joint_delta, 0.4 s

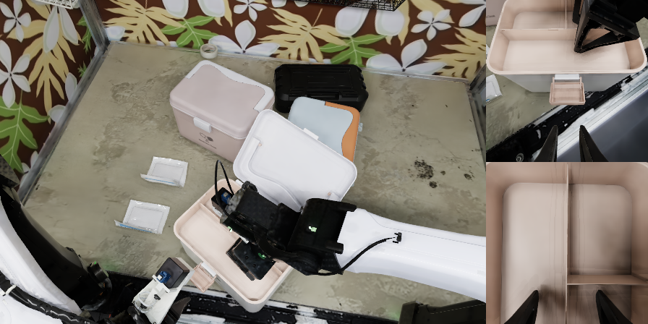R joints 73 82 58 -41 7 14, 111 10 121, 23 36 -91, 85 -53 0, 64. L joints -130 71 48 -76 -45 -103, -6 110 144, 60 -37 -71, -52 -85 0, 23. Camera -104 -12 755, 52 8 -85, 16 -99 0

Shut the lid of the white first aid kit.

R489459580384482511500 L500500500500500500501
